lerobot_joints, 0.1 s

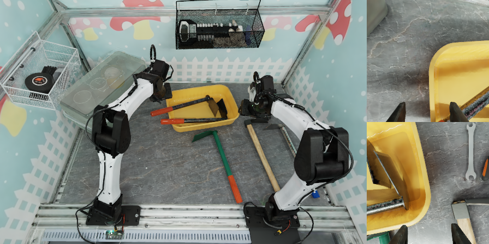R joints 6 98 74 -35 -6 12, 428 -245 129, 50 14 -86, -4 -98 -19, 43. L joints -20 123 111 -47 -6 -29, 513 139 133, 50 -7 -87, 15 -97 16, 46. Camera -123 35 829, 57 0 -82, 1 -100 0
{"right_j1.pos": 5.8, "right_j2.pos": 98.5, "right_j3.pos": 74.2, "right_j4.pos": -34.7, "right_j5.pos": -6.3, "right_j6.pos": 12.0, "right_grip.pos": 46, "left_j1.pos": -20.5, "left_j2.pos": 123.3, "left_j3.pos": 110.9, "left_j4.pos": -47.0, "left_j5.pos": -6.2, "left_j6.pos": -28.6, "left_grip.pos": 48}

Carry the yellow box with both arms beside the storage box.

{"right_j1.pos": 5.9, "right_j2.pos": 98.0, "right_j3.pos": 74.2, "right_j4.pos": -34.9, "right_j5.pos": -6.6, "right_j6.pos": 11.9, "right_grip.pos": 47, "left_j1.pos": -20.4, "left_j2.pos": 122.9, "left_j3.pos": 110.4, "left_j4.pos": -46.1, "left_j5.pos": -5.6, "left_j6.pos": -28.4, "left_grip.pos": 48}
